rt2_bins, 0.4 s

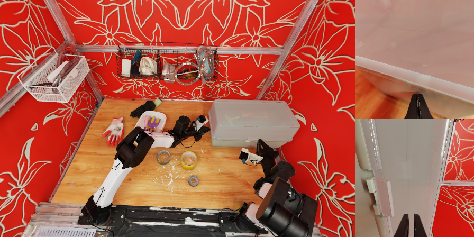R 306 -409 164, 100 1 1, -1 3 100, 6. L 434 -183 80, 34 -91 -23, -94 -35 1, 0. Camera -98 -34 794, 65 3 -76, 4 -100 -1

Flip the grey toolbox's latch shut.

0 127 129 113 130 142 127 249 128 128 128 128 128 128 255
